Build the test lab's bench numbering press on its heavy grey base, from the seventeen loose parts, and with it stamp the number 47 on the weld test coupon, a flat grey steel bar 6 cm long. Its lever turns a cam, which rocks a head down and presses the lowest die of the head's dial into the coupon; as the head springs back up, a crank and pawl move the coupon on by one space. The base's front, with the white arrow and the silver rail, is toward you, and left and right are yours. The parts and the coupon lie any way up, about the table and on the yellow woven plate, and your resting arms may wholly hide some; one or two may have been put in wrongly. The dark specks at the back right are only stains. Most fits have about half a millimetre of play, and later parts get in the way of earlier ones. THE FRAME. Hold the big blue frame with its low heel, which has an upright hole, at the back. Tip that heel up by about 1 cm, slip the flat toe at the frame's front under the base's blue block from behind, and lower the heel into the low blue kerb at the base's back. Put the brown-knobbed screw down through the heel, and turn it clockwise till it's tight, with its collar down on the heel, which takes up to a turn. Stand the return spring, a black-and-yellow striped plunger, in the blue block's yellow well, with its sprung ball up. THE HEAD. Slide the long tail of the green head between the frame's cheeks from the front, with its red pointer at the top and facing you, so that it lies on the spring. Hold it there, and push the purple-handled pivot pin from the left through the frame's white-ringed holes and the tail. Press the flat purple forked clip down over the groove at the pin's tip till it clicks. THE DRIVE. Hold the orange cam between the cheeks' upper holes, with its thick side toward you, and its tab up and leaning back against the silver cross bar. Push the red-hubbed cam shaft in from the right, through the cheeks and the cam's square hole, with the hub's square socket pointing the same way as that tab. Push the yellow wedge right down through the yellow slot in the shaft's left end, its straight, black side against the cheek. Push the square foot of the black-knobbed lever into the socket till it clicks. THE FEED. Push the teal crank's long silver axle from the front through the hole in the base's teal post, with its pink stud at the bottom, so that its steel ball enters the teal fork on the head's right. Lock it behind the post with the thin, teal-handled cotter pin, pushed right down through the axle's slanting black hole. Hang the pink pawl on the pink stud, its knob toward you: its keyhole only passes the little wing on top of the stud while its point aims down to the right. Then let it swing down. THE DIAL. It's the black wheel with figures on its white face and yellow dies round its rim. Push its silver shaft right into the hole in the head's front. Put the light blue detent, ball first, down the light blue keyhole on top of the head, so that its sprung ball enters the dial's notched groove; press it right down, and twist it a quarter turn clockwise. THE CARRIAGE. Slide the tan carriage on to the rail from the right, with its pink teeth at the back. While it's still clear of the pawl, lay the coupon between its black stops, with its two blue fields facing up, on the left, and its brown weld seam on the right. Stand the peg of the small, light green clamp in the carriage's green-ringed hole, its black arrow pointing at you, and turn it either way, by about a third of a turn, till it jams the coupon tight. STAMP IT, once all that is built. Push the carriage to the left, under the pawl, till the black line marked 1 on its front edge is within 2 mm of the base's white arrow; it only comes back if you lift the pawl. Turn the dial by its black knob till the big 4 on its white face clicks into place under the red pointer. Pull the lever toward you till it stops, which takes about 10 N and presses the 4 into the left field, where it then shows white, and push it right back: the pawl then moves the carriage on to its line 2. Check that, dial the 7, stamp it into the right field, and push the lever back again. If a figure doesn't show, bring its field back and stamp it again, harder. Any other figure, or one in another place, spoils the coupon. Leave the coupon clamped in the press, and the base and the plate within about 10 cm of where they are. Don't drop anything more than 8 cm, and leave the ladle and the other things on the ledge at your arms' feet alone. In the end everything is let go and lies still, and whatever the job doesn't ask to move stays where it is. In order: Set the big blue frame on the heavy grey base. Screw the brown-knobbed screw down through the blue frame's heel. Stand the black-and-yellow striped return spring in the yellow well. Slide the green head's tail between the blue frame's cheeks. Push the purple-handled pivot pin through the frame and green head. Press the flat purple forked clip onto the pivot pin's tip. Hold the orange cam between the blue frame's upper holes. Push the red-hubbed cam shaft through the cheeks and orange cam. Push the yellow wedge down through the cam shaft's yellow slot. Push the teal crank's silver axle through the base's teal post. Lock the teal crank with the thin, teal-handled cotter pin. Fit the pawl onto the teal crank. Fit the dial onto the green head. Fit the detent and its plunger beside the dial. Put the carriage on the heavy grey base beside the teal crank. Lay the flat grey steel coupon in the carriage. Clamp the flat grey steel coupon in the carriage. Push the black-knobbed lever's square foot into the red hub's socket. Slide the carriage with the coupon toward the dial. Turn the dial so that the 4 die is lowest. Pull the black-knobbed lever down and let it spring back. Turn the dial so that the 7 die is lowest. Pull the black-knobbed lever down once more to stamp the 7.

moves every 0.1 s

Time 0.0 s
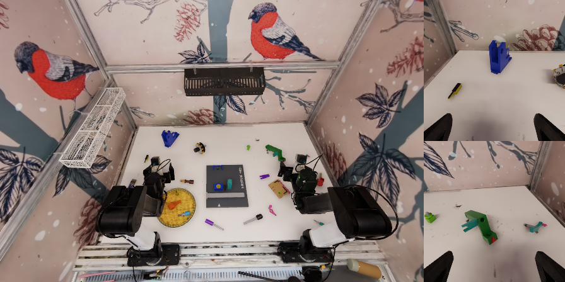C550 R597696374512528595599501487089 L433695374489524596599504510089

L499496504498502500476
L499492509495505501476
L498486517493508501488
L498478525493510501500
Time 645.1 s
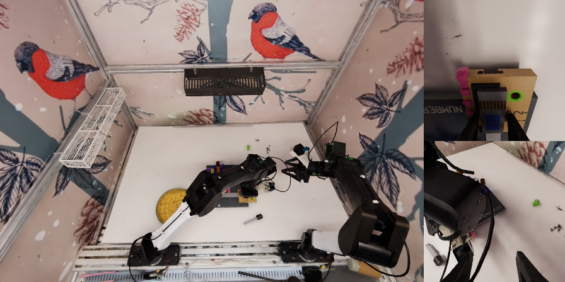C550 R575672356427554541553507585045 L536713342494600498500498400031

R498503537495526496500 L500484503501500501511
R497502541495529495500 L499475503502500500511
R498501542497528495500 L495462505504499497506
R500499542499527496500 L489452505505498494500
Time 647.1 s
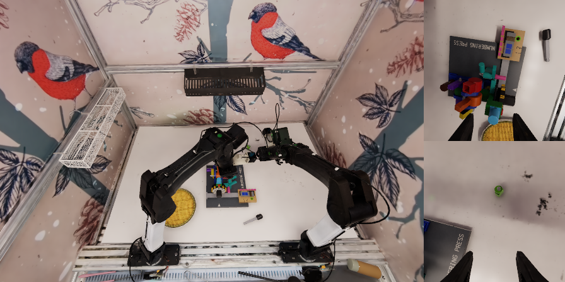C550 R560690387478580555597512521045 L514670347523597507516504401042

R493492542506520499500 L468461495504498486500
R496491534506516499500 L477464496505499487500
R498493532505517499500 L477464495506499486500
R499494532504518498500 L475467495506499485500
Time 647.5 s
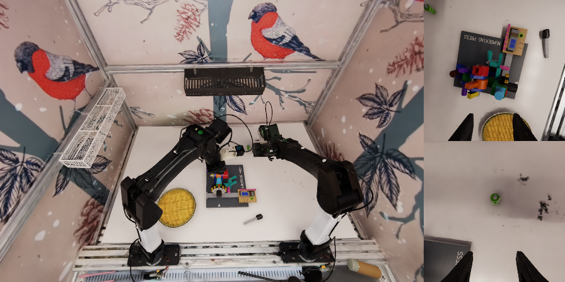C550 R557693393486582556599510509045 L504663348531594511521504402042

R495497537503520498500 L468468495505499484500
R497497529504516498500 L476470497506499487500
R500499526503517498500 L477472496507500486500
R501500526503518498500 L475476495507501485500
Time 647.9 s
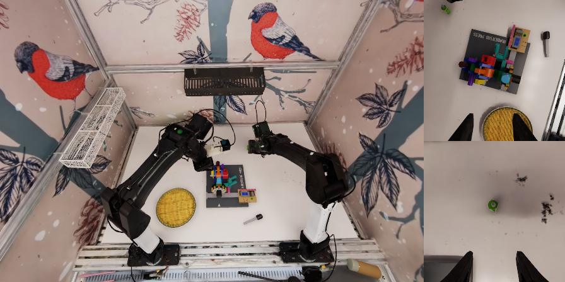C550 R554697399495585553600508496045 L494658349540591514527504404042

R497501532503520497500 L466478496506500483500
R498499525504516498500 L475477497507500485500
R500501522502516497500 L479480495509502484500
R502502521502518497500 L478486494509502483500
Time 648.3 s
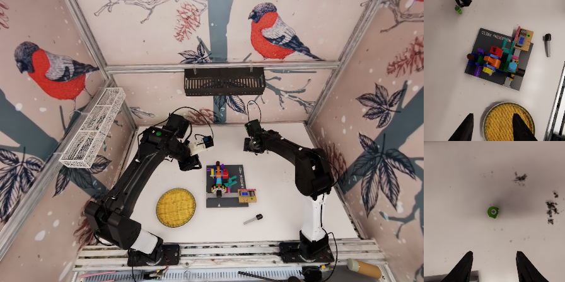C550 R552701404503587550598506484045 L482657350549585519532502405042

R500504527502520497500 L468489496508500482500
R501503520503516497500 L479486497509501486500
R503505516502516496500 L484490496510503485500
R504506515501517496500 L484498495511503483500
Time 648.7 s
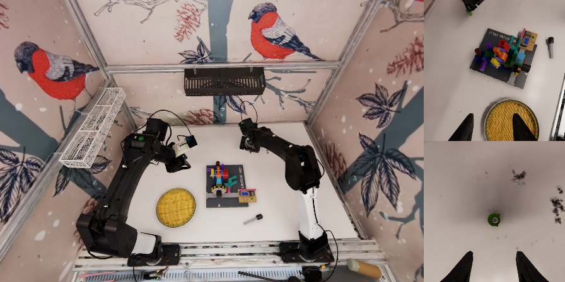C550 R550706407511589545596503471045 L471658351557579523538500408042

R502507520502519496500 L474505496510500481500
R503505515502515496500 L476508498512500481500
R506501509503511496500 L483510499513502482500
R508494507504507496500 L488512499514502483500
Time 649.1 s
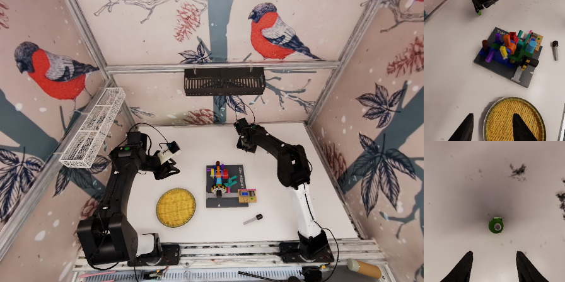C550 R549710409517590540592500461045 L460668351566570529545495411042

R507489510506506497500 L495504499514503486500
R505488512507504498500 L500501500514503488500
R504489513507504498500 L503498500513503490500
R504491511506503498500 L503501498511503491500
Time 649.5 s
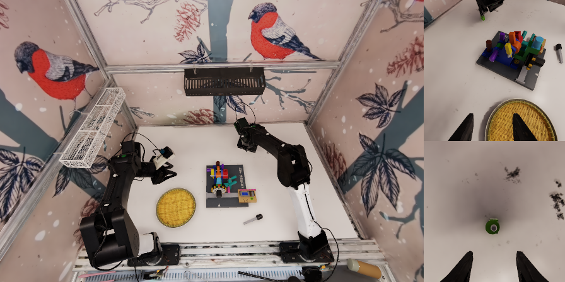C550 R550709410520589541591499458045 L456674351571562534546495411042

R502493510505502499500 L503501498510502492500
R501497506503501499500 L503499498509502493500
R500500504 L504498498508502493500
R500501502 L504497498507502493500
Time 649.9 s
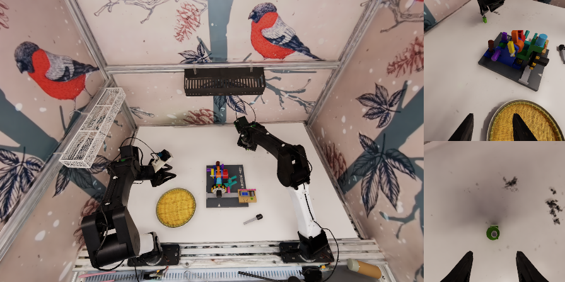C550 R550707411522587544590499457045 L455676352573558537547497412042

L504498497507502493500
L504500497506502494500
L504501497505502494500
L505498497504502495500
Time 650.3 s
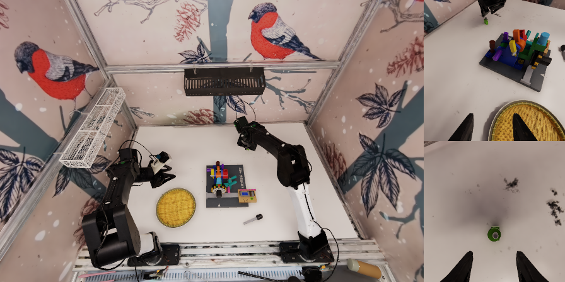C550 R550707412521587545590500457045 L454679352574556538547498412042

L506496497504502495500
L507494496504502495500
L507494495504502495500
L507494495503502496500
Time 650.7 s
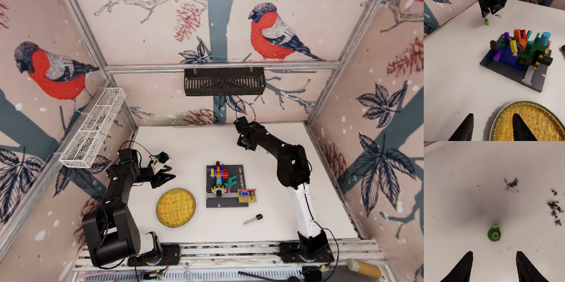C550 R550707412521587545590500457045 L454679352574554539547498412042

L507493495503502496500
L506493496503502497500
L504493497503501498500
L503494498
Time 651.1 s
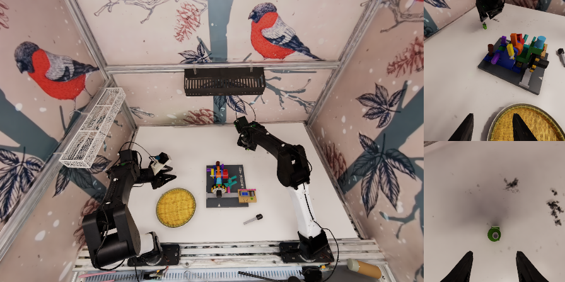C550 R550707412521587545590500457045 L455678351576552539546498411042

L502496499
hold
hold
hold
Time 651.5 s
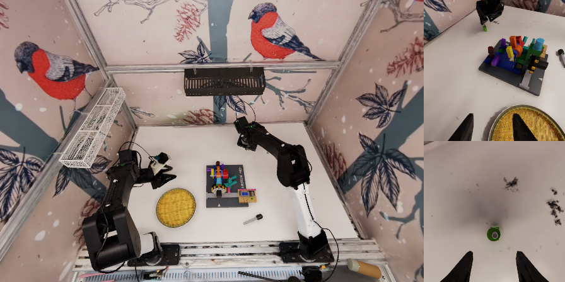C550 R550707412522587544590499457045 L456677351577551539546499411042

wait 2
R501508504502501501500
R502514507503501501500
R502517509504501501500
R501512510504501501500
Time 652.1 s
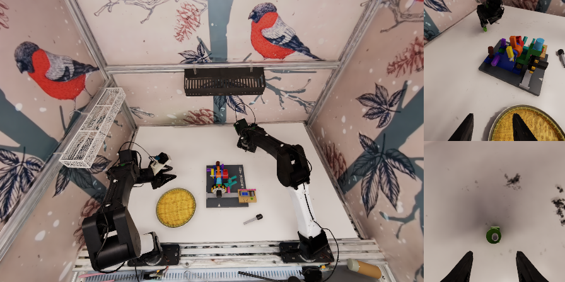C550 R550711412521587545590500457045 L456677351577551539546499411042

R502511511503501501500
R503512511
R504513509
R504512509
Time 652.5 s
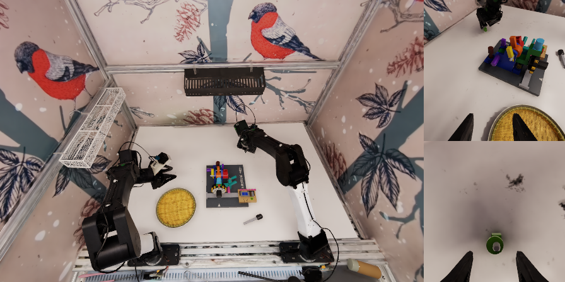C550 R551715414521586546590501456045 L456677351577551539546499411042

R503508509
R502506509
R501506510
R501505509
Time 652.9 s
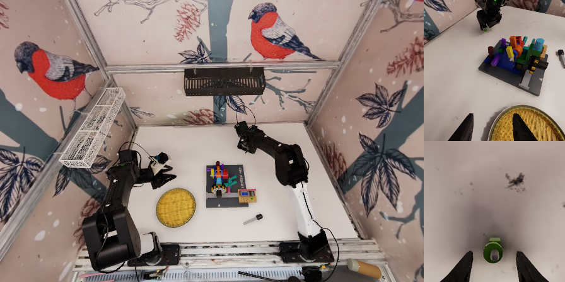C550 R552717414522586546590501456045 L456677351577551539546499411042

R500503509
R500499508
R499497508
R499496508
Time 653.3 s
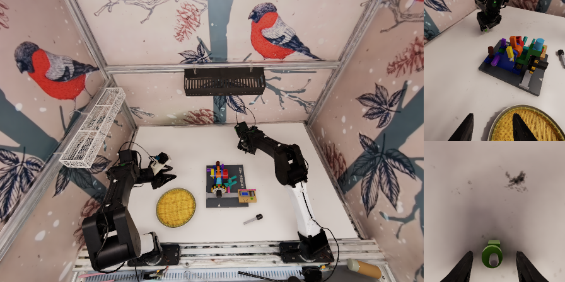C550 R552718415522586545590500456045 L456677351577551539546499411042

R499496508
R499497507
R499498504
hold
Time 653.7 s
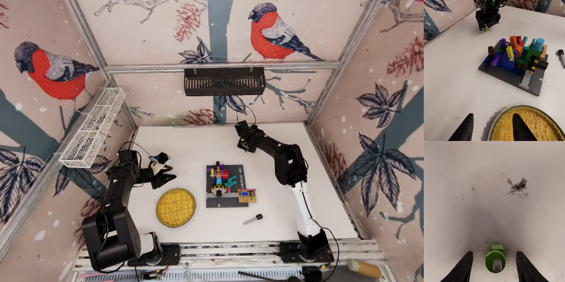C550 R552717416521586547590502456045 L456677351577551539546499411042

hold
hold
hold
R500500500501500500460
R500500500501500500460
